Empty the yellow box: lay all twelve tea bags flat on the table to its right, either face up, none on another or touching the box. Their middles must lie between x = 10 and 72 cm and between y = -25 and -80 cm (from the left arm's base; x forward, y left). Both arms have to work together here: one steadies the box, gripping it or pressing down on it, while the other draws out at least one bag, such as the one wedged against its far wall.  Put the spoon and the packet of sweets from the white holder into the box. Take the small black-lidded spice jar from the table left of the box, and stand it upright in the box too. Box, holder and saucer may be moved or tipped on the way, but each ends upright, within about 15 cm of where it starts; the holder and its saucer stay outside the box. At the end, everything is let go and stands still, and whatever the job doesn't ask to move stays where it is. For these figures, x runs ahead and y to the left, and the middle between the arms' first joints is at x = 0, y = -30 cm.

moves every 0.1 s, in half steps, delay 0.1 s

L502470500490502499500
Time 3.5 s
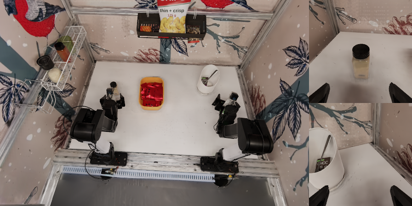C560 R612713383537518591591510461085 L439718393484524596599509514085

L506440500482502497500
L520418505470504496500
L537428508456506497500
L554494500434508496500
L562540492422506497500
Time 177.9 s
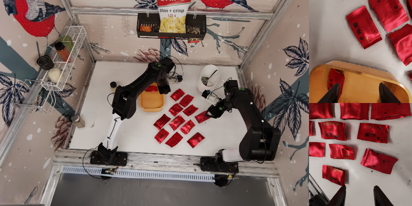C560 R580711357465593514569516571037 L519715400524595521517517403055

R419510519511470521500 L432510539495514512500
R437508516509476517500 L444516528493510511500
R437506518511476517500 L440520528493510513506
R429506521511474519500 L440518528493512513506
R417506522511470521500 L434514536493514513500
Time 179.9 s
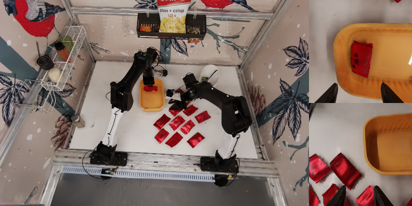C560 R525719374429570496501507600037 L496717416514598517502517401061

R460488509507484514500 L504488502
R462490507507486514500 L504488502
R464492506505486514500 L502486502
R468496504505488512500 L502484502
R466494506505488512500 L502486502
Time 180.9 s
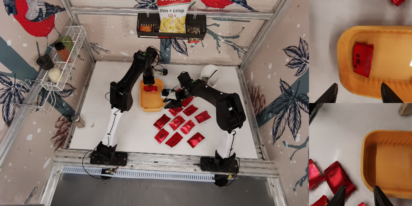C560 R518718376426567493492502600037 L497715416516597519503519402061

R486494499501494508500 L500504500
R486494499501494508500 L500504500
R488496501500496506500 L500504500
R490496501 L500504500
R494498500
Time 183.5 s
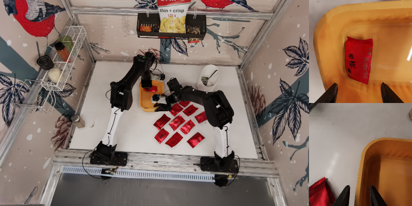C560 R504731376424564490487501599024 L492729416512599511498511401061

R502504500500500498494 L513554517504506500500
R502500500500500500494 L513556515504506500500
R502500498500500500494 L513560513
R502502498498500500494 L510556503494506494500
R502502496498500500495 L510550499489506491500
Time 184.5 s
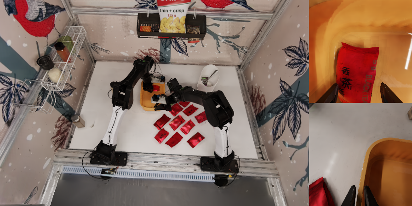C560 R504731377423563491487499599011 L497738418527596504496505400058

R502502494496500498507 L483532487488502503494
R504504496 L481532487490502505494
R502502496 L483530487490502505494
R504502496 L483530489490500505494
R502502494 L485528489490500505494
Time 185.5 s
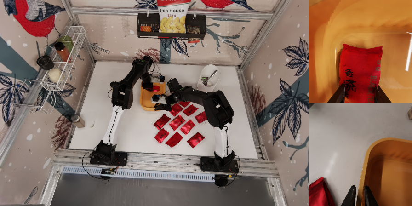C560 R504731377423563491487499599011 L497739419530595502494504400037

R502502496 L485522485490498507494
R502502496 L485522485490498507495
R502502496 L485522485493498509495
R502502496 L481494485495496508507
R502502496 L475464484497496510500
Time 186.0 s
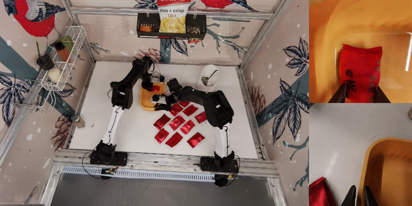C560 R504731376423564491487499599011 L497739419530595502494504400036

L475460484497496510500
L479432479509494515500
L485406481521494519500
L491386487531494520500
L511362511547490513500
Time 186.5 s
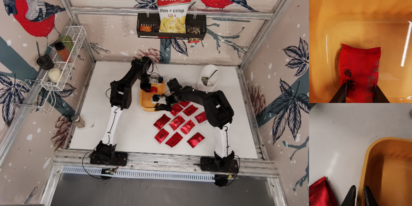C560 R504731376424564489487501599011 L491736414521598500496501400034

L522346537561486506507
L533362540556490498500
L535382542548494495500
R500500500 L500500500500500500507
L500500500500500500500
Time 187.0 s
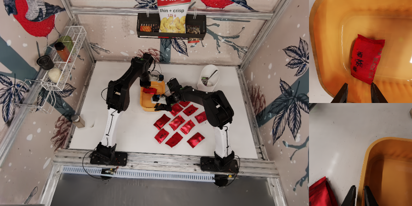C560 R504731376424564489487501599011 L491726415514598515499516401030

L508496497
L516474507508502495507
L523458511514504493500
L523456513516504493500
L523456515516504493507
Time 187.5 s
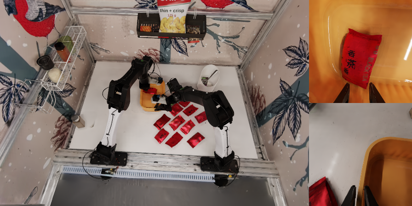C560 R504731376423563490488501599011 L489731413511599509500509400026

L523456515516504493500
L523456515516502493500
L519458515514502493507
L515460513512502493500
L513464509510502495500
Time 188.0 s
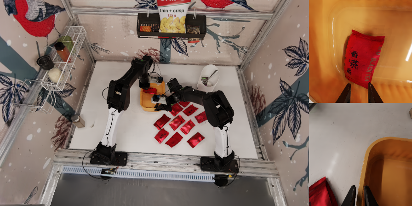C560 R504731376423563490488501599011 L489730414512599511500511401022

L511474507508502495507
L508488503
L504498500
L502506498498500500507
L500506498
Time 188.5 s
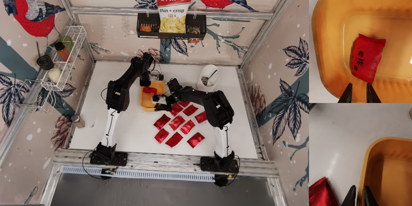C560 R504731376423563490488501599011 L491726416514598516499516401018

L500506498
L500506498498500500507
L500508496
L498508496
L498508496498500502507
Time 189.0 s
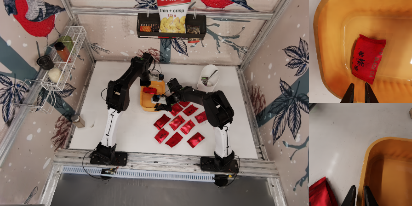C560 R504731376423563490488501599011 L491725416514598516499517401014

L498508496
L498508496
L498508496498500502507
L498508496
L498508498
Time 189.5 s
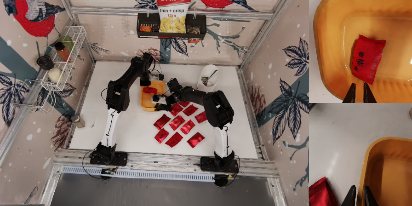C560 R504731376423563490488501599011 L491725415514598516499516401009

L498506498498500500507
L498504500
L498504498
L498504500498498500507
L498504500
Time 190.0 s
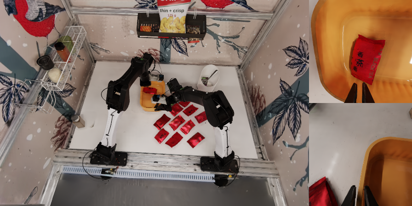C560 R504731376423563490488501599011 L491726415514598516499516401005

hold
L498502500500500500507
hold
hold
L500502500500500500507
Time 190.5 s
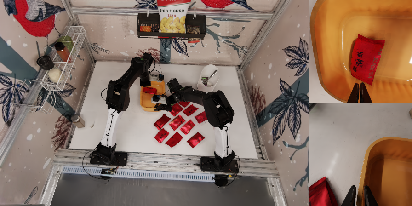C560 R504731376423563490487501599011 L491726415514598516499516401001

hold
hold
hold
hold
hold
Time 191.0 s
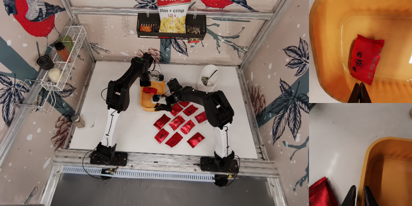C560 R504731376423563490487501599011 L491726415514598515499515401000

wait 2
L502502502498502500500
L506506506494508502500
L510510505490514503500
L514520503484522503500
L509528487478526505500
L506528476476526506500
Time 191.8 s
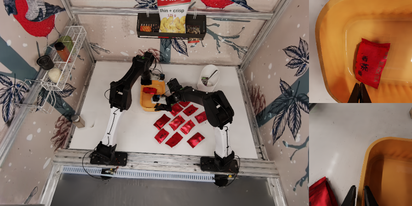C560 R504731376423563490487501599011 L493727419515598513493514401000

L500524468478520505500
L496514468482514503500
L496506474488508503500
L499502482492506501500
L501502488494504500500
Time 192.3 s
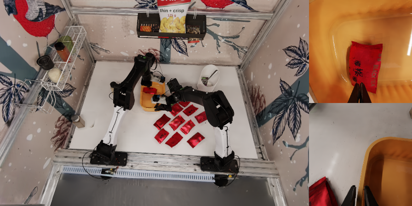C560 R504731376423563490487501599011 L493730416513599504484506401000

L501502490
L501502492
L501504492
L502506494
L502504496
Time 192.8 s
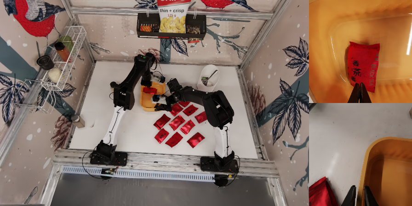C560 R504731376423563490487501599011 L493730416513599503483505402000

hold
hold
hold
hold
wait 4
L500500502502500500540
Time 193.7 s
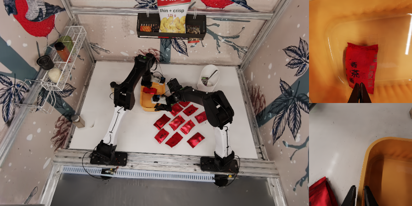C560 R504731376423563490487501599011 L493730415513599502483504402000

L500500502502500500540
L498500500500500500540
L500494502502500500526
L500492502502500498518
L500492502502500498505
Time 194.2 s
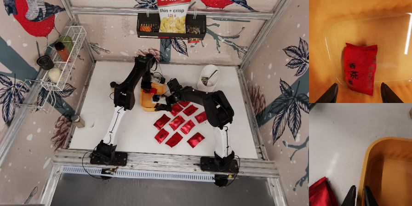C560 R504731376423563490487501599011 L493731415513599501483503402065

L500492502
L498492502
L498492502
L500510500498500496500
L504524500496500494500
L504530498496500494500
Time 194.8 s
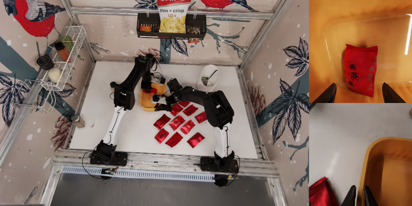C560 R504731376423563490487501599011 L494733414514599499482502402065

L506528502
L506522504498500496500
L507510510
L507510510
L504520504
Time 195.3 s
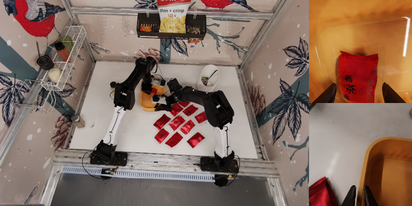C560 R504731376423563490487501599011 L495737414516599498482501402065

L502528500
L500530500496498500500
L498532500
L498528500
L498528498494498500495
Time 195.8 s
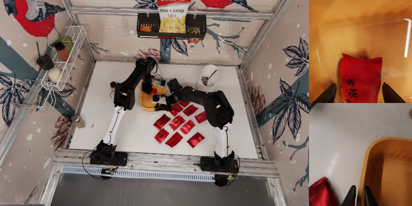C560 R504731376423563490487501599011 L495739415517599498482501402065

L498524496494498502495
L498520498494498502494
L498522498494498502494
L496526494494498502494
L495528490492498503494
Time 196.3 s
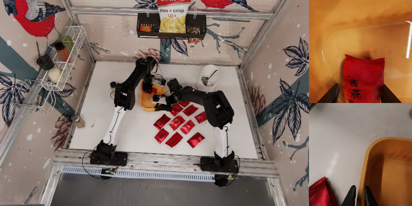C560 R504731376423564490487501599011 L496739416518598500482503402055

L495522490494500502494
L500510498498500500494
L500504500500500500494
L500504500500500500494
L500504500498500500494
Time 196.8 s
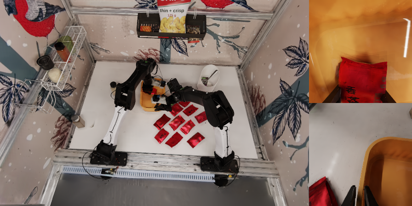C560 R504731376423564490487501599011 L495741415517599497482500402046

L500504500498500500494
L500502500498500500495
L500502498500500500495
L500500500500500500507
L500502498
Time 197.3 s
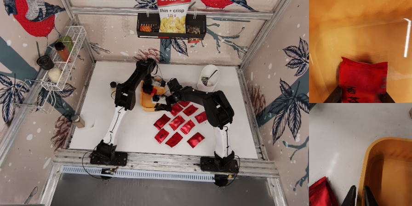C560 R504731376424564490488501599010 L495741415516599497482500402045

L498500498
hold
L504480500504500498500
L512460499506500498500
L516434501516500497500
L516408503524498496500
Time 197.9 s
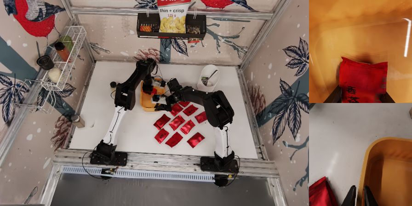C560 R504731376424564490488500599010 L495742415517599497482500402045

L516378507536496496500
L521352519550496497500
L523348547562490492500
L520356567565484490500
L516390595563474484500
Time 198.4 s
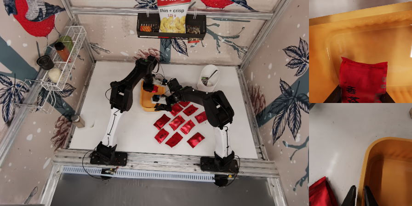C560 R504731376424564490488500599010 L497727412518598510483514402045

L513420609557470480500
L508440594543474481500
L510442588539476481500
L504448584535476482500
L502452584533476482500
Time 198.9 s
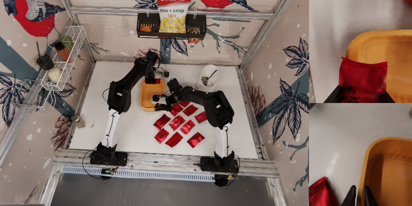C560 R504731376424564490488500599010 L501721425524591535497536407045

L499458580531478484500
L498464564525482488500
L500464558523484490500
L500460556523484490500
L500460556523486490500
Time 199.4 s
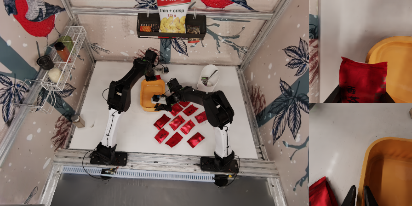C560 R504731376424564490488500599010 L502721431526587542506542409045

L498460558523486490500
L498458558523486490500
L498456556523486490500
L497456552523486490500
L497456546522488493500
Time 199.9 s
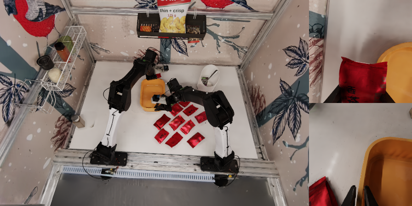C560 R504731376424564490488500599010 L502721435527585546511545411045

L497458540520490495500
L494462536518490495500
L494462534518492495500
L494464534516492497500
L494464532516492497500
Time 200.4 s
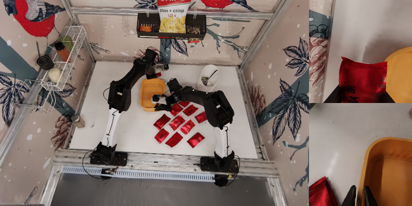C560 R504731376424564490488500599010 L503720437528583549513547413045

L496466528514494497500
L497474520510496497500
L499484510506498498500
L500490504
hold
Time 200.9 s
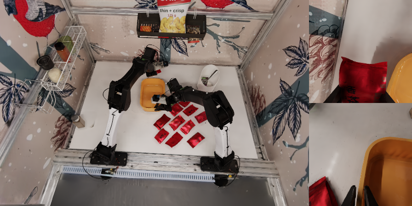C560 R504731376424564490488500599010 L502716441527579555517552416045

hold
hold
R500500500498500500527
R500500500498500500527
R498500502500500500515
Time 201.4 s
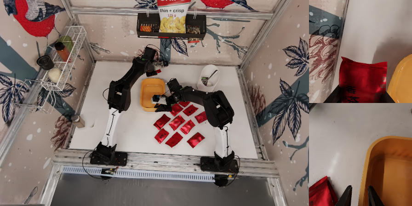C560 R505731375424564489487503599029 L502716441527579555517552416045

R494496506
R495496508
R497496508
R497496508
R494496506
R499470508
R505444508
R509418507
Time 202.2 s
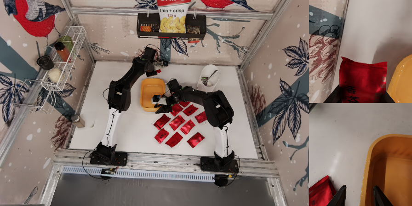C560 R505731374425565487488505599036 L502716441527579555517552416045

R507396508506498506500
R533396512509498507500 L525502484495492492500
R559402516511498509500 L548504469491484483500
R576420497511498509500 L565504460486478477500
R578436473511494509500 L579504453484478475500
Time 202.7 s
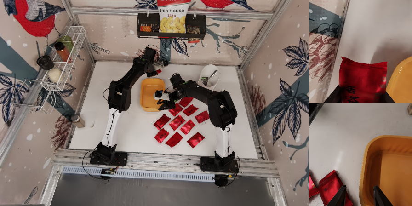C560 R511723377427567488490507599036 L503717439527580554523549416044

R565444452511492511500 L577492457488478475500
R558452436509490511500 L567492459488478475500
R554456432509490511500 L558494464488476475500
R555458428511492513500 L556494464488476475500
R541458449511494513500 L546488473493480480500
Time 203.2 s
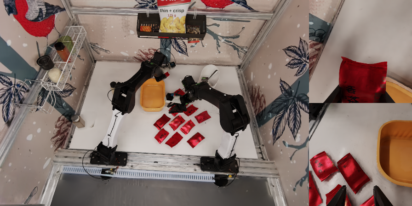C560 R526721368428568487490508599036 L517719431531581550539537416044

R545458455513492507500 L560486470492480476500
R552460461514492503500 L572488467492478472500
R553466458512492501500 L566488472492478474500
R551470481513492489500 L577504475492478474500
R545474507517490479500 L581520481490478473500
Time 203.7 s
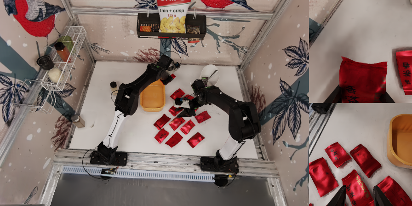C560 R537717360429569488489505599036 L528719425535580548555524420044

R540476521518490473500 L577528489490478475500
R540474533518490471500 L573554509493482480500
R544484531516492467500 L564574524495488486500
R548488529512492465500 L556586534497492490500
R554488532513492461500 L546594533498494494500
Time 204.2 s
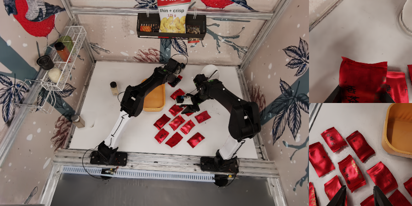C560 R543714366441581492486499599036 L539725425539578549564515425044

R559484536513492457500 L544592531
R550486529512494465500 L536572522
R556484530513492461500 L525562508
R562484534513492455500 L514556495
R567480548517490451500 L511542491
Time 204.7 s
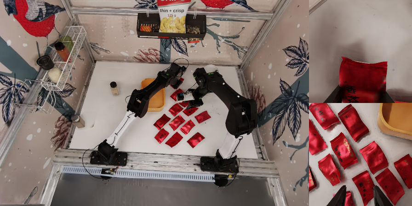C560 R552713375465593497482497598036 L544738431540577550567513427044

R572478551517490447500 L511538491
R575480547516490445500 L509534491500502502514
R577480547514490443500 L509532489498502502512
R579480547514490443500 L509528489498502502507
R580478551514490443500 L512514493
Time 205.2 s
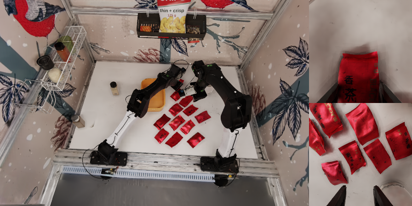C560 R563711386493600505478494597036 L544741431539577549567513427057

R578478551514490443500 L501488482
R578478553514490445500 L488462473
R559478536511490457500 L484458473
R552478533512490463500 L480432471
R550478533510492465500 L480408473
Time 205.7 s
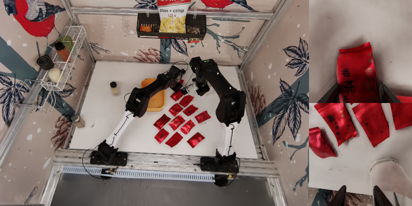C560 R575710396524596512473495596036 L543741427539579548566512426057

R551478541512492463500 L474386468
R540480533510492471500 L483390481506500498500
R542480533510492469500 L473394480504498498514
R547478543512492467500 L460408475500496500514
R550478553514492465500 L446418466496494502508
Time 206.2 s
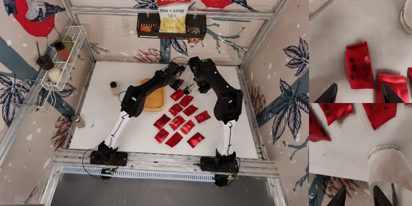C560 R580710401539591516470497595036 L540727423540578549566513426066

R550482553514492465500 L426430471494488502500
R549480547514492467500 L412440480494482502500
R549476547514492469500 L397456489490476503500
R537474538512494475500 L414470498492480503500
R526476526509496483500 L412474496492480503500
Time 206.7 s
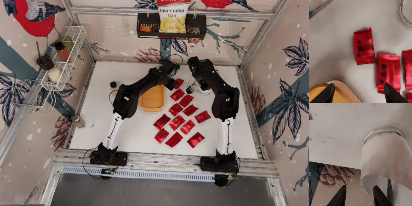C560 R587710409555581521466498594036 L527719418535581547572509431070

R517476517507496489500 L411472490492480503500
R513474513508496493500 L399468485490476503500
R511474511508496493500 L419462493494480500500
R511476509506498496500 L415462494494480500500
R509478507506498496500 L411468490492480503500
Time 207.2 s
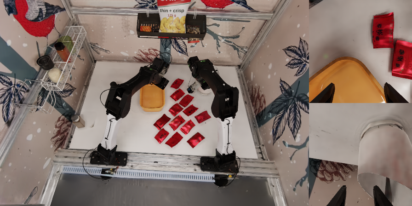C560 R588710410557579523465498594036 L513717417529584546579507439070

R506480504 L398474481488478503500
R502484502 L417474485492480503500
R500486500 L417470483492480503500
R500486500 L415472482490480503500
R498488498 L402474476488478503500
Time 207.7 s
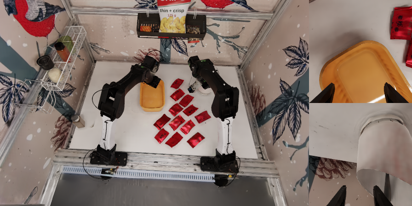C560 R589709411558578524464498593036 L500716416523587545585505448070

R498488498 L415476482490482503500
R498492498 L414476480490482503500
L416476477488482503500
L404476472486480503500
R500504500 L418478475488482503500
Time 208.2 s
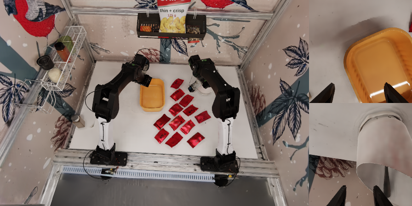C560 R589707411558577526464496593036 L485714415516589542591503458070

R498504500 L418478473488482501500
R498504500 L418478469488482501500
R500504500 L408478466486480501500
R500504500 L422480471488482503500
L422478471488482503500
